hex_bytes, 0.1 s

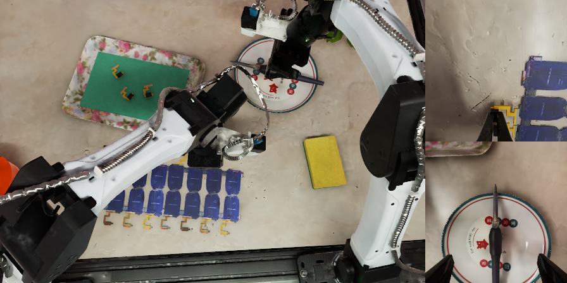R 143 655 378, -33 94 7, 26 2 97, 92. L 13 725 180, 19 98 0, -6 1 -100, 7. Camera 750, 2 96 27, 100 -2 0

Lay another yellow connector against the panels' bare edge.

800800800800800800010800800800800800800FFF
